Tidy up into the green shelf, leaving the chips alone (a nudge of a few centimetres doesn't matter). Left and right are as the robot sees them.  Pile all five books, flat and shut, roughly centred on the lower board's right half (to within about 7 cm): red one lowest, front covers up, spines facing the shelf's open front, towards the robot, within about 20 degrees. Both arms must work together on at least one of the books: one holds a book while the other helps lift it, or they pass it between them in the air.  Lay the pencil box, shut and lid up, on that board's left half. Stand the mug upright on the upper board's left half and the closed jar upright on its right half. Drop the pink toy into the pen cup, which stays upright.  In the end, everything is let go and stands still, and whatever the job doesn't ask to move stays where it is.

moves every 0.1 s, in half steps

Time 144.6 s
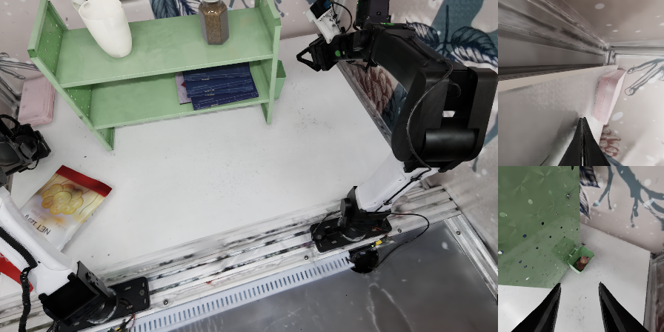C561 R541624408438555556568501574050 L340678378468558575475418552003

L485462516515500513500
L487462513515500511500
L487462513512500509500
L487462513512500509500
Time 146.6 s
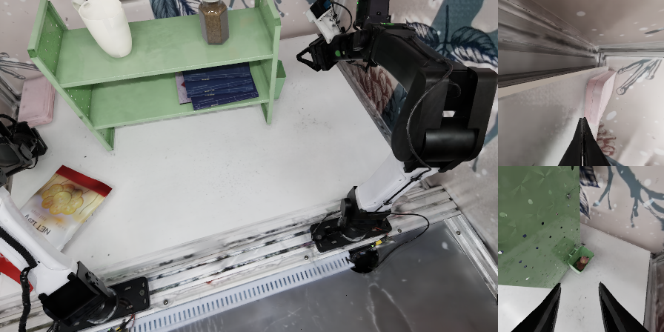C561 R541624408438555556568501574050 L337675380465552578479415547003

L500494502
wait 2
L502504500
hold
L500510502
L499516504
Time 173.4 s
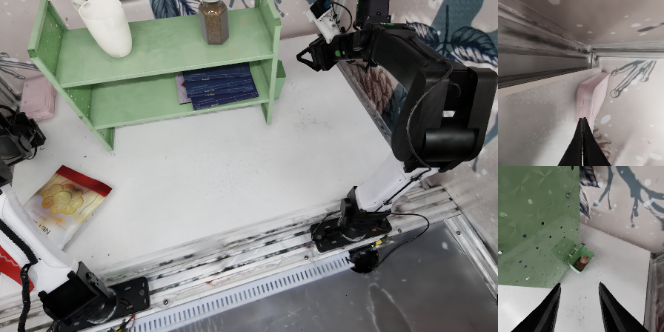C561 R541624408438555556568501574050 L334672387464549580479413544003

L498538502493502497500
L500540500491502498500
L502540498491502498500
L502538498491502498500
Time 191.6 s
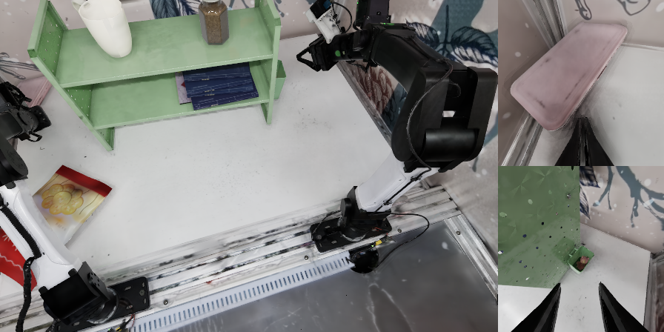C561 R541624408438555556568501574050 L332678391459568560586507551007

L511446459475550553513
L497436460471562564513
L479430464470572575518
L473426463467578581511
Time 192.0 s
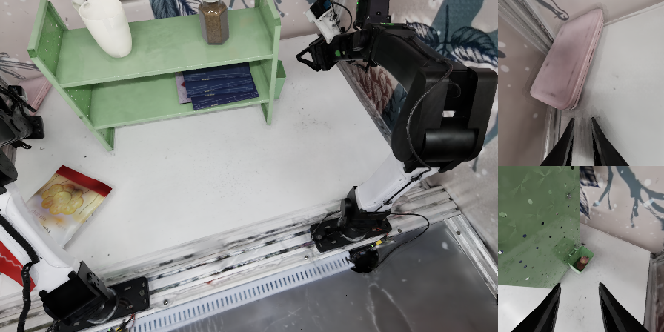C561 R541624408438555556568501574050 L331674383458567561591536522027

L471430472468582583516
L473434480468582583511
L468446493471580580516
L465458500475576578511
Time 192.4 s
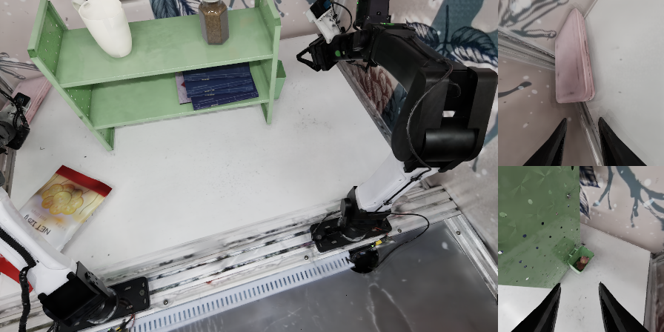C561 R541624408438555556568501574050 L324670379458563565572567481048

L458468512478570573516
L448476524483566570511
L454498531485556559511
L467524526485546544506
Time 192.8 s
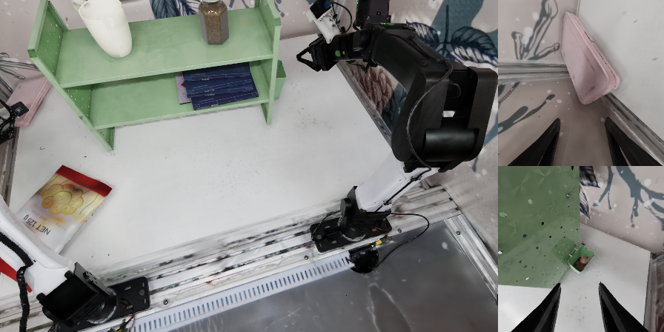C561 R541624408438555556568501574050 L314665381458555572538583459065

L484540522488532527500
L495540522493522516500
L499532523497514507500
L499526523501508504500
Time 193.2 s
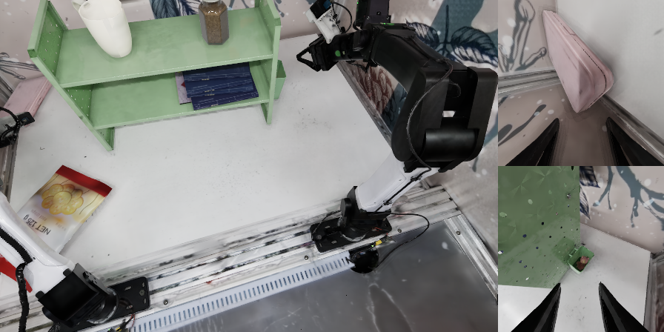C561 R541624408438555556568501574050 L311671384461555574526584452066

L499522523
L503522522
L506516517
L509510512
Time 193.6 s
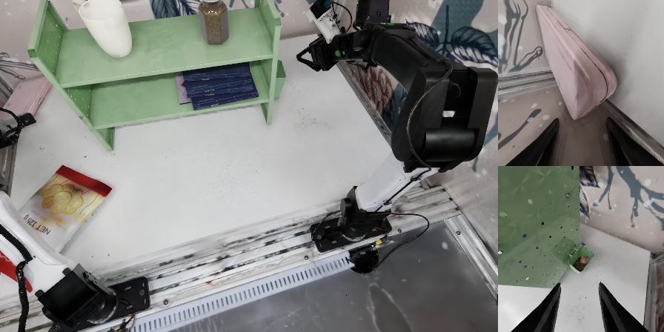C561 R541624408438555556568501574050 L310674385460554574525584452066

L510506508
L510504510
L510504508
L510504508
L510504508
L510506506
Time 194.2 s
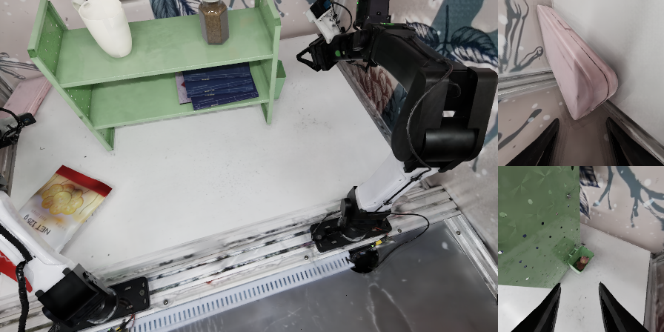C561 R541624408438555556568501574050 L310674385460554574524584452066

L510506506
L507506503
L504506501
hold
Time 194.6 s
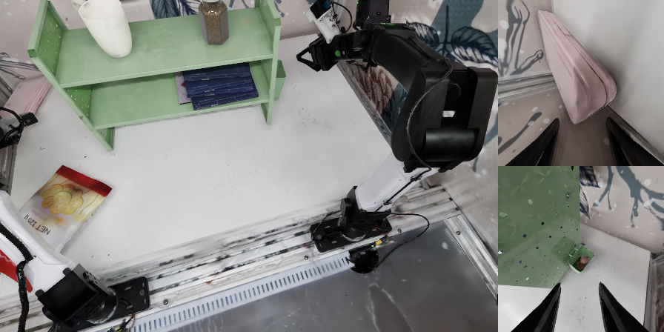C561 R541624408438555556568501574050 L311674386461554575524584452066

hold
hold
hold
L500506500
L498514502
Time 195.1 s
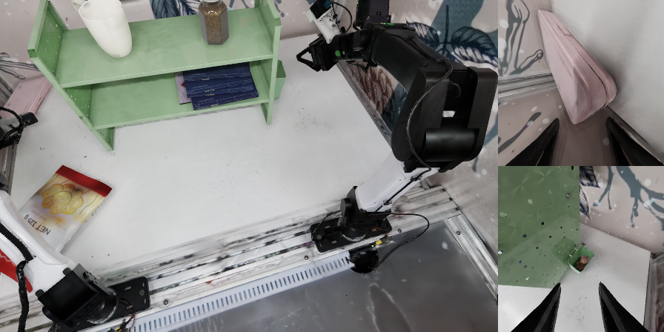C561 R541624408438555556568501574050 L311674386461554575525584452066

L497514507
L496512509
L498512511
L500514510
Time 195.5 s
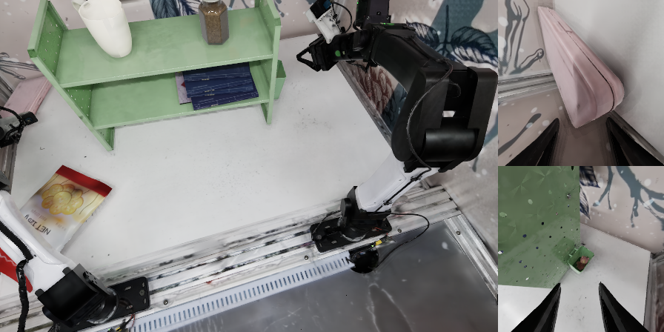C561 R541624408438555556568501574050 L309675388461552576524585454066

L501512512
L501512514495500495500
L501512514495500495500
L501512514495500495500
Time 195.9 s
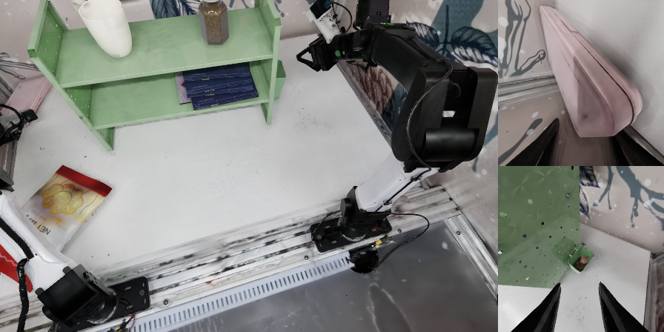C561 R541624408438555556568501574050 L309674391461551576523586454066

L501510512495500497500
L500508510
L500506508
L500504510498498498500
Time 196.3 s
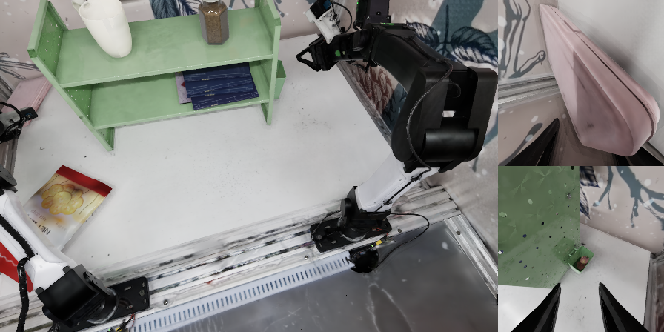C561 R541624408438555556568501574050 L308675392461552576523585454066

L500504508
L504502507
L504502507
L504502507
L504502507
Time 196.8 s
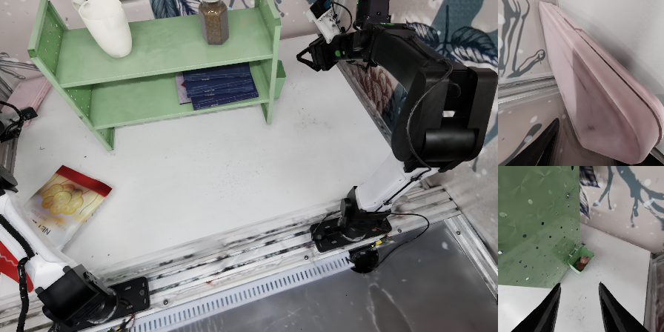C561 R541624408438555556568501574050 L307675393461552576524585454066

L506502507
L505502505
L505502505
L505502505
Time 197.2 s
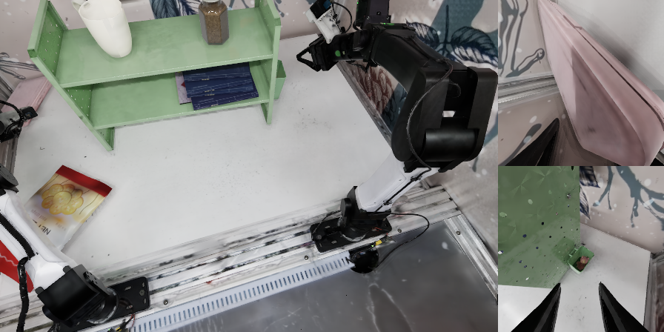C561 R541624408438555556568501574050 L307675393460552575524585454066

L505502505
L507500505
L507500505
L507494503504502501500
L507488503507502503500
L507482503511502504500
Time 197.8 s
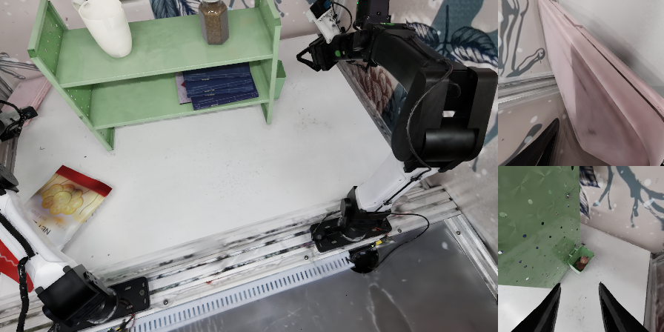C561 R541624408438555556568501574050 L307675393459551576524586455066

L508476500513502505500
L510472500516502509494
L512468497518504508494
L510464498520504508494
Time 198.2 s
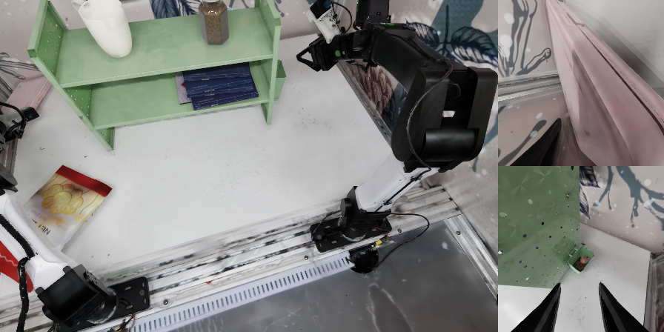C561 R541624408438555556568501574050 L307674393457544579520590461060

L510458500520504508500
L508456498520504508494
L506456499520504508500
L504454499519504510494
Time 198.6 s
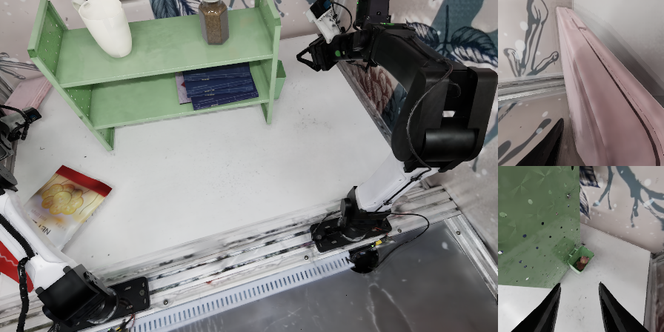C561 R541624408438555556568501574050 L309673394457536583517593468053

L500452498519502510500
L494450493519500510494
L486448491519498512495
L480452486517498512489
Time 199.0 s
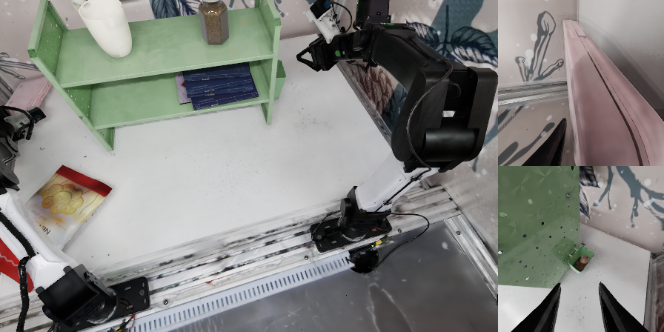C561 R541624408438555556568501574050 L311672396458531585515595473044

L478458484515496511492
L480470482512496509488
L479480480510496508492
L479482480508496506481
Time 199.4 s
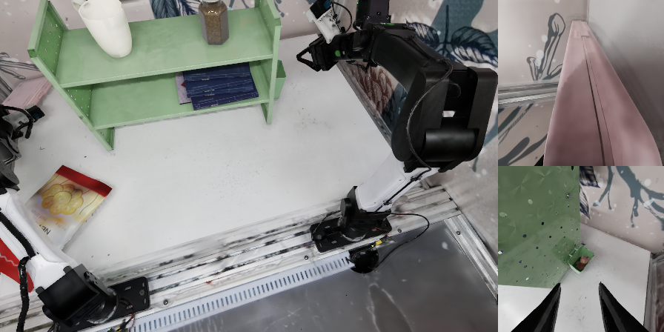C561 R541624408438555556568501574050 L311669396457525587512597478030

L479488480505496505484
L481494478503496503487
L481492478503496503488
L481492478503496503488
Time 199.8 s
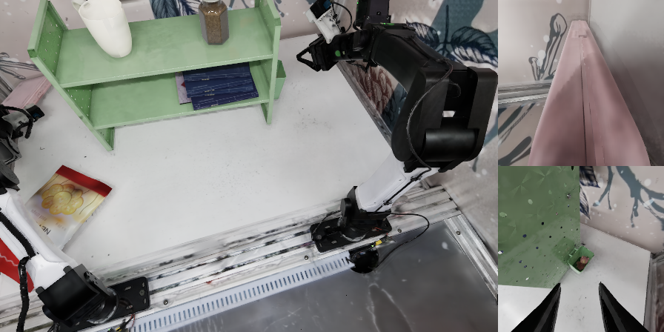C561 R541624408438555556568501574050 L311669396457524587511597478028

L481492478
L484492483
L484492485
L485490487
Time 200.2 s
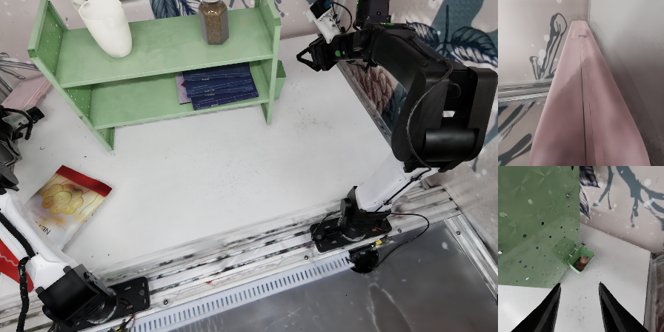C561 R541624408438555556568501574050 L311669395457523587511597479028

L488492491
L493492495
L498492500
L500492502
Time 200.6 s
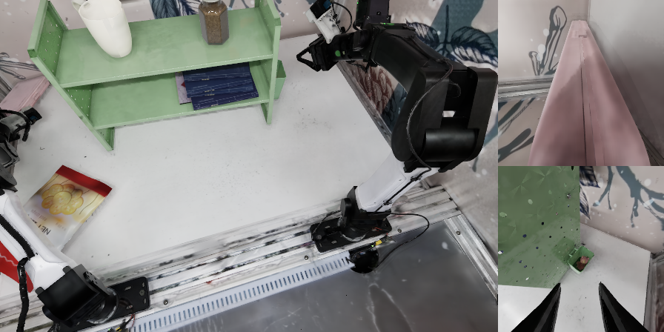C561 R541624408438555556568501574050 L309669394456523587511597480028

L500492502
L500492502
L500492502
L500494502
L500494502
L500492502
L500494502
L500494500
L500494500
L500494500
L500494500
L500496500
L500496500
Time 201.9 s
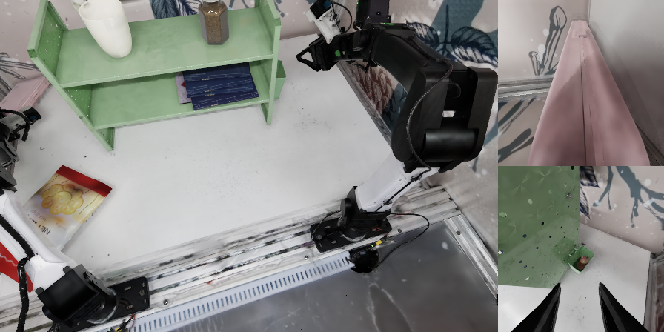C561 R541624408438555556568501574050 L309669394456524587511597479028

L500496502
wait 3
L498496500
hold
L500496500
hold
hold
L502486498
L505476495502498502490
L508466492
L512458489507498503490
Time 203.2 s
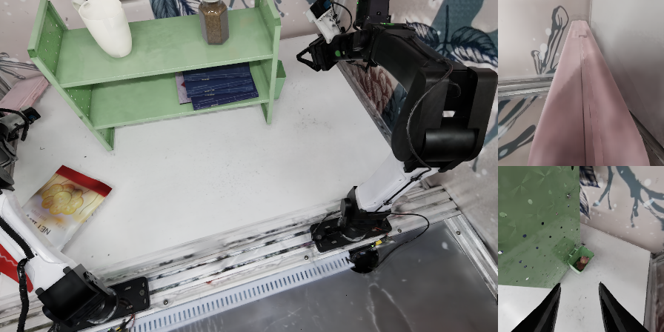C561 R541624408438555556568501574050 L310667392455525586512597478028

L518454488507498503490
L525456484507496503490
L535456482509496504490
L543454482509496504490
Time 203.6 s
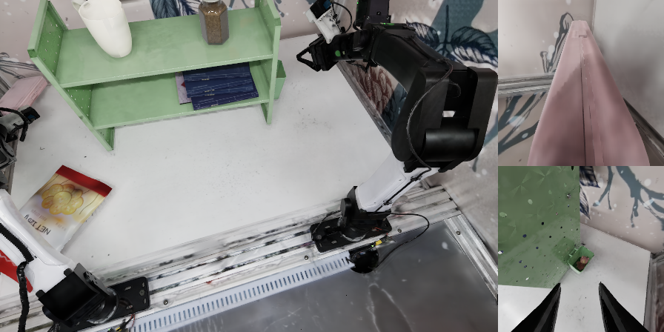C561 R541624408438555556568501574050 L314663388454526585512597477028

L547452483509496504490
L545450484511496504490
L536452488512496506490
L526458490512494506490
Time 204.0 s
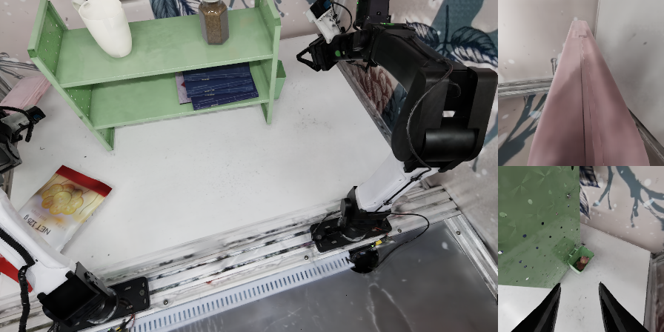C561 R541624408438555556568501574050 L322658384453525585512597478028

L514470497509496504490
L506482501509496502490
L501486504509498502490
L501488504508498500490
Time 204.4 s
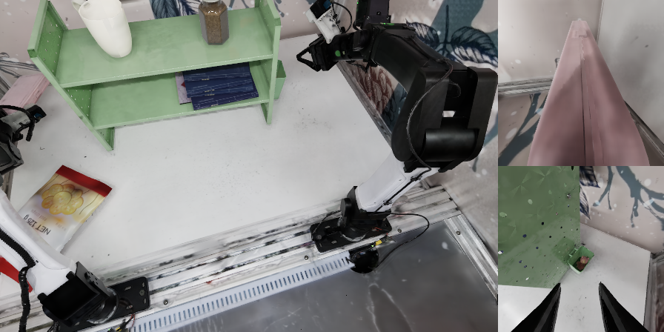C561 R541624408438555556568501574050 L323656384451524584511597479028

L501490504508500500490
L501490506508500500490
L501492504506500501490
L503496503
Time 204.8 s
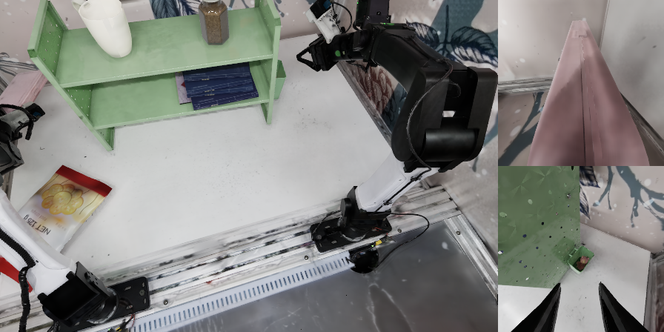C561 R541624408438555556568501574050 L323655384451521585511598482028

hold
L502504502
L500506500
L498506498
L498506498
L498506498
L498506498
L498506498
L500506498
L500506498
L500504500
L500506500
L500504500
L500504498
L500504500
L500504500
L500504500
L511498485
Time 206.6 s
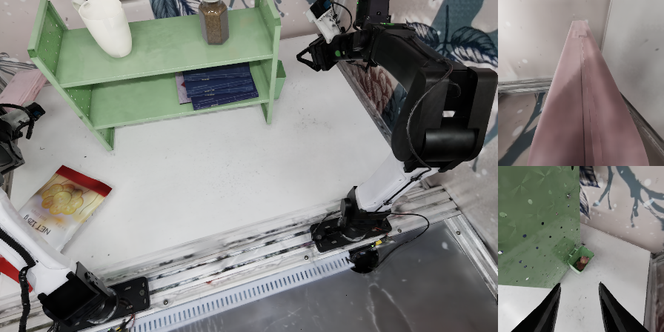C561 R541624408438555556568501574050 L324654384451520585511598483028

L522494470
L544478443498502500490
L557440426
L563406418509504510490
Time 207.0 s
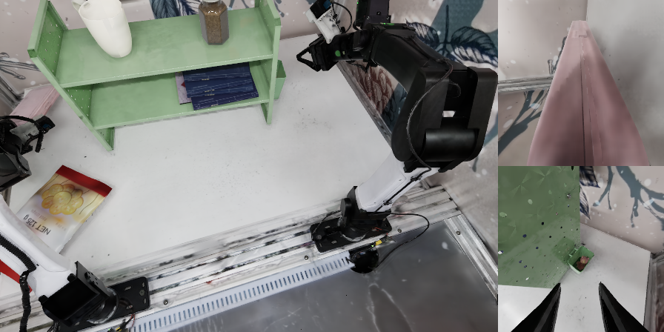C561 R541624408438555556568501574050 L332659374452530583517595476028

L563394416511504512490
L562404414511504512490
L566422413508506508490
L566436411503508505490
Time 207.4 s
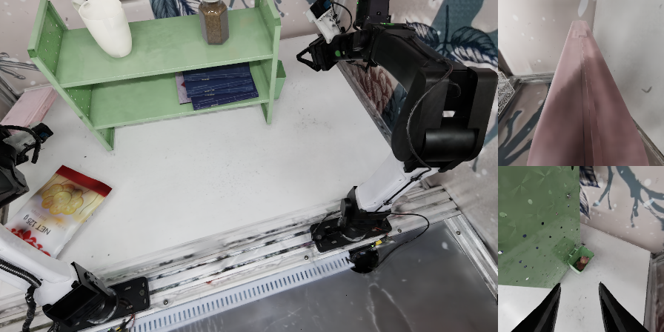C561 R541624408438555556568501574050 L343647359452526583515596478028

L566440409501508504490
L563444408498510502490
L565456407496512501490
L567468405493516497490
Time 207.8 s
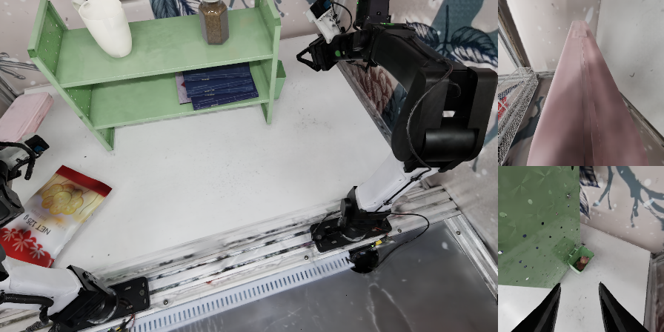C561 R541624408438555556568501574050 L352637343452524585511597479028

L568480402488518494490
L570484402488518491490
L574490403485520489490
L584498411485524487490
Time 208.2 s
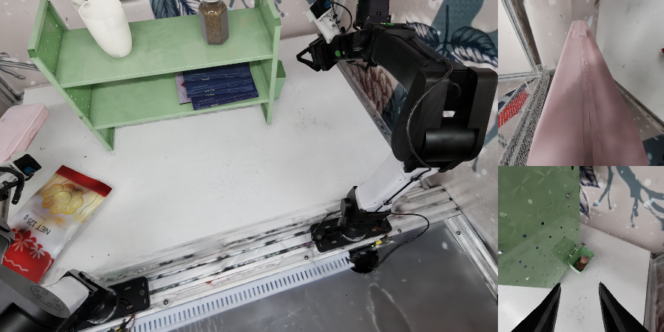C561 R541624408438555556568501574050 L360627325454523586508597478028

L591508420484530483490
L608516445484540483490
L621520464485546481490
L633514490492552483490
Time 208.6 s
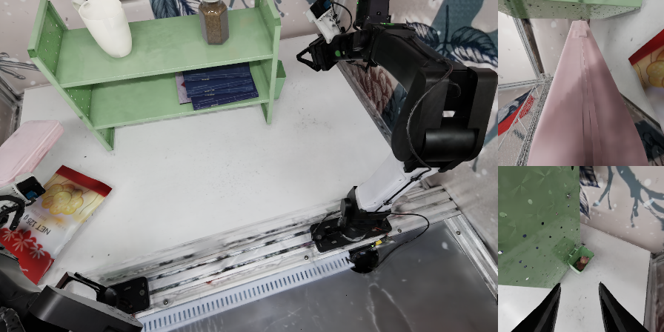C561 R541624408438555556568501574050 L372625315465529589506596472028

L637504506497554486490
L628498522504550491490
L620500532508544492490
L610504541512534491490
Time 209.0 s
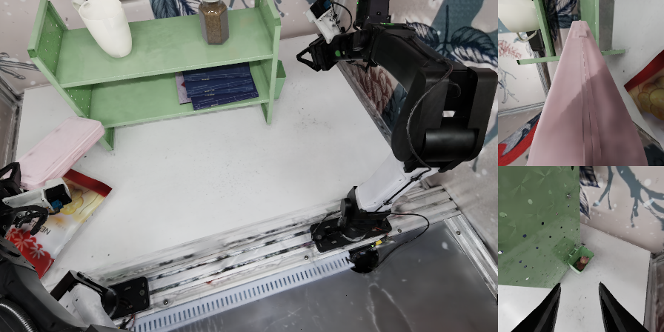C561 R541624408438555556568501574050 L391623319487525596498597474028

L596514542514524489490
L576506544514512491490
L556496547517504494490
L535492547518494496490
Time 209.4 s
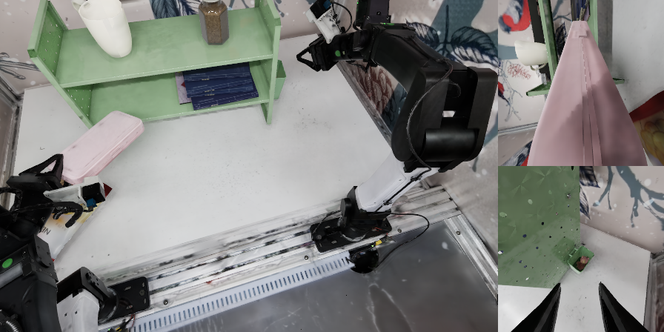C561 R541624408438555556568501574050 L407626326502520598498598480028

L521490548518486498490
L505490550514478499490
L495490550514474499490
L489488550515470501490
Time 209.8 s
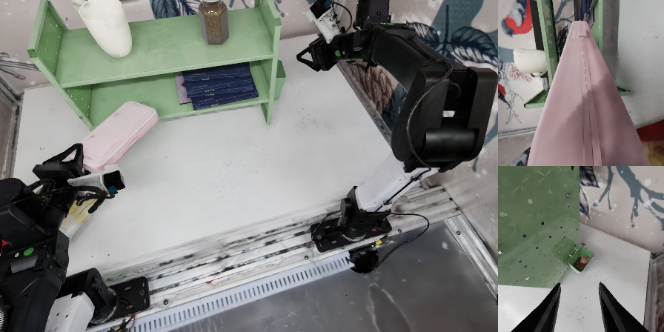C561 R541624408438555556568501574050 L413628334500518598500598482028

L488486548517470502490
L490482547519472502490
L490476547521472501490
L492472547521472501490
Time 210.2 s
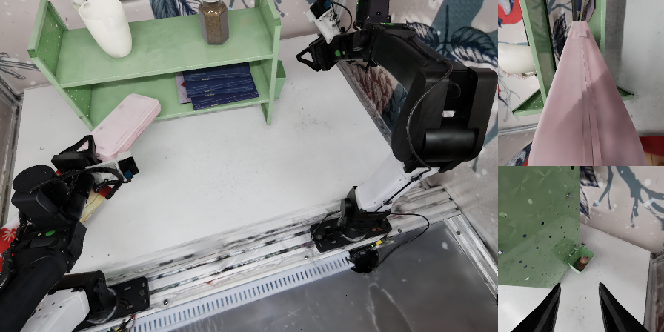C561 R541624408438555556568501574050 L415632342491518598500598482028

L495470548523474501490
L495464550525474501490
L494452555529474500490
L495446561529474500490
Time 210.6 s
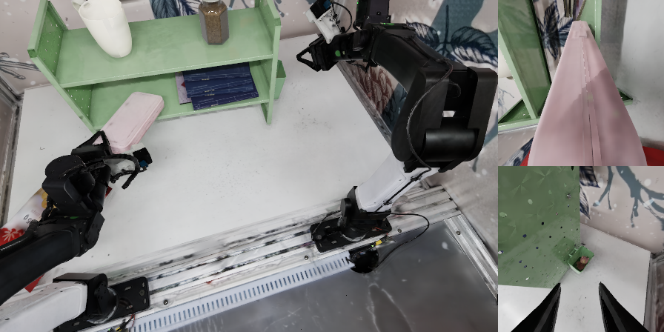C561 R541624408438555556568501574050 L417637349482518597499598482028

L492444565529474500490
L491452568526474498490
L489462568522474497490
L489470570520476498490
